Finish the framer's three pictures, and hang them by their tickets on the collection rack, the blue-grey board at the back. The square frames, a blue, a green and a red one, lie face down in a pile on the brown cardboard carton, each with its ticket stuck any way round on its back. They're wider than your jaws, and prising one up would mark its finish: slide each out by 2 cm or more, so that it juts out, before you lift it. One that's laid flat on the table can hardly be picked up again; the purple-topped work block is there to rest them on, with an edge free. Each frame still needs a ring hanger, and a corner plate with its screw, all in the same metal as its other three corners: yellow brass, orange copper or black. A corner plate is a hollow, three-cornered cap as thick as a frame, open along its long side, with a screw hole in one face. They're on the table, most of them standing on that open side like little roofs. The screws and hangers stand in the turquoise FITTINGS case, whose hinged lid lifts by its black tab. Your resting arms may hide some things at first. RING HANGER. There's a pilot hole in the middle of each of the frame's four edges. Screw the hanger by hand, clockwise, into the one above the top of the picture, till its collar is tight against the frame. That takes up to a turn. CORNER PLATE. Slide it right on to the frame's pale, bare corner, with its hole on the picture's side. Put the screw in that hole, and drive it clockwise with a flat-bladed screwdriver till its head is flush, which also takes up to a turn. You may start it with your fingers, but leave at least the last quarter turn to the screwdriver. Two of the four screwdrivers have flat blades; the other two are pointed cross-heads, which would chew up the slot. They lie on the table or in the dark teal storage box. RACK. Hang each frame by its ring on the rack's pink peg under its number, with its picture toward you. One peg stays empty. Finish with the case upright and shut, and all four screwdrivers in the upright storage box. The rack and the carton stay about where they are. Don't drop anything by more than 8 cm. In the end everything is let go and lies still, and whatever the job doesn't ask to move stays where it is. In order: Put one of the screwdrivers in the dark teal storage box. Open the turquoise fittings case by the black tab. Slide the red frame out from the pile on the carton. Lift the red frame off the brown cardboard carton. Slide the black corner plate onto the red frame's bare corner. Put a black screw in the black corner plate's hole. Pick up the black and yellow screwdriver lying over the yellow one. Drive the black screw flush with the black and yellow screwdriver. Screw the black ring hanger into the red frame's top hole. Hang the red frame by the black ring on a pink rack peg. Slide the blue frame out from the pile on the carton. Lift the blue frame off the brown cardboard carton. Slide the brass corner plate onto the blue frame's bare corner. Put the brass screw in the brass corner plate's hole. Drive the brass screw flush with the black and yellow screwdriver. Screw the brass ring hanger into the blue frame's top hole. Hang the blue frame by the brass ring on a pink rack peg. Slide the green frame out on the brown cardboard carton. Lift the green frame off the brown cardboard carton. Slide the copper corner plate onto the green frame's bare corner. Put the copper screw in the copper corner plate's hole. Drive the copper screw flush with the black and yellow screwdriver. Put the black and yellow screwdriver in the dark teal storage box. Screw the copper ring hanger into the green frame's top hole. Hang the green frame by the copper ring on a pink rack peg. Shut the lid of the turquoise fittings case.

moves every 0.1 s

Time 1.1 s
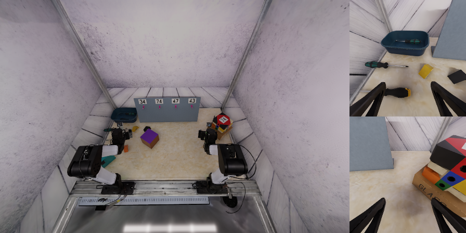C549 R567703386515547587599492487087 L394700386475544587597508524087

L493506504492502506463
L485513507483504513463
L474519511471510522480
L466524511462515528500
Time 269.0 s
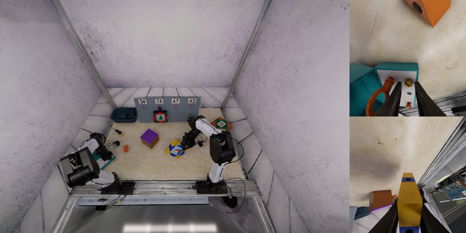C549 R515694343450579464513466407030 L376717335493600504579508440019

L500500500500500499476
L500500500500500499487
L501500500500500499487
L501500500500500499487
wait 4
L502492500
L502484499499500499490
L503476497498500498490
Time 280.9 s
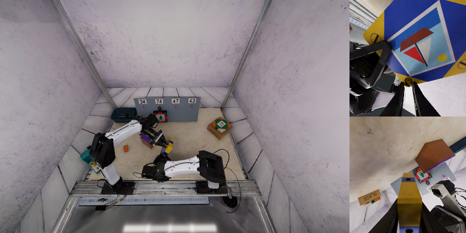C549 R482693331499552585417451528030 L488674336577546456547507588014

hold
L502500499
L503501498499501500490
L503501499
L503501499
L503501499
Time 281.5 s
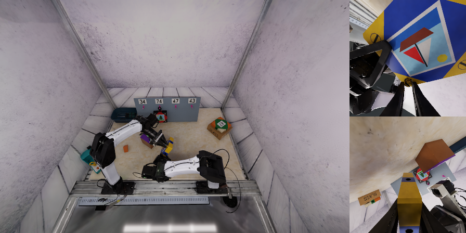C549 R482693331499552585417451528030 L488674336577546455547507588014

L502501499
L502501499
L502501499
L502501499
L502501499
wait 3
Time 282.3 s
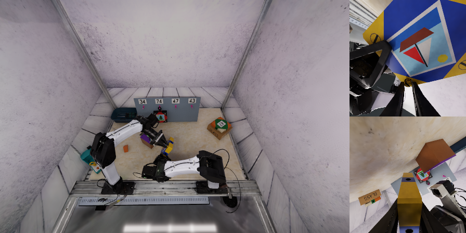C549 R482693331499552585417452528030 L488674336577546455547507588014

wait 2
L501501499516508494490
L501501499531517488490
L501502498545524483490
R497500500 L501501498553528481490
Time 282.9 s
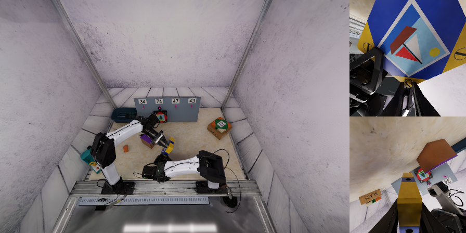C549 R483693331500552585417453529030 L489675336576548455558482579014

R496499501 L500501499558529480490
R496498501 L499500499561530480490
R496498501 L499500499562531479490
R496498501 L499500500563531479490
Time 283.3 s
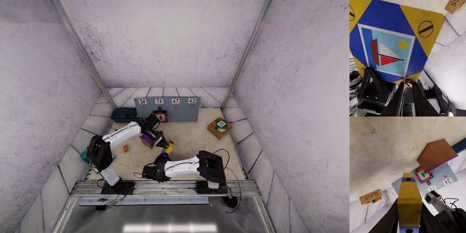C549 R483694331500553585417452529030 L488675336575554462566437540014

R496498501 L500500500563532479490
R497498501 L500500501563532479490
R497498501 L501500501562532479490
R497498501 L502500500563532479490
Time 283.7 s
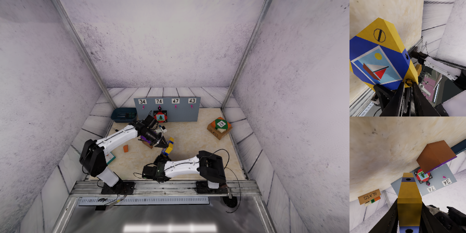C549 R483694331499553585416454528030 L488676336577557470554418483014

R498498501 L502500500547524485490
R498497501 L502499501533516491490
R498497501 L502498502520509495490
R498497500 L502498501514505497490
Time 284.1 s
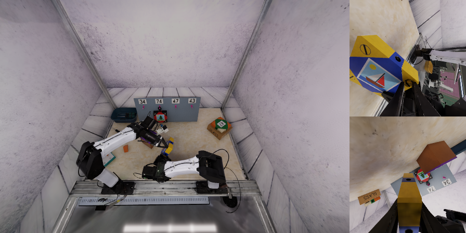C549 R483694331499553585416454528030 L488676336578557473542421455014

R498497500 L502498501511504498490
R498497501 L502498501510503498490
R498497501 L501498501508502499490
R498497501 L501498501506501499490
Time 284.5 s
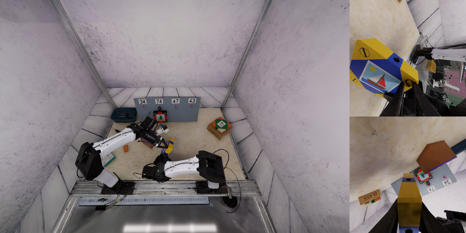C549 R483694331499553585416453528030 L488676336578558476541424449014

R498497500 L501498501503500499490
R499498500 L501499501
L501499501
L502499501
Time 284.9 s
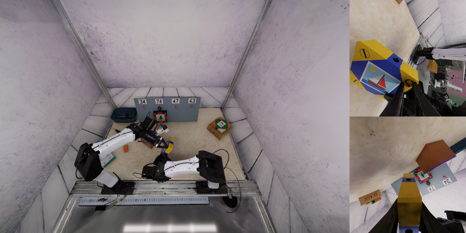C549 R482693331499553585417452529030 L488676336578558477540425447014

L501499501
L501500501516510494490
L501500501532519488490
L501501500546527483490
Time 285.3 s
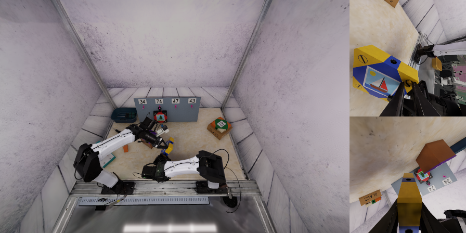C549 R482693331499553585417452529030 L488676336579557479529434431014

L501500500553531481490
L500500500539523486490
L500501500524515492490
L499501499512509496490
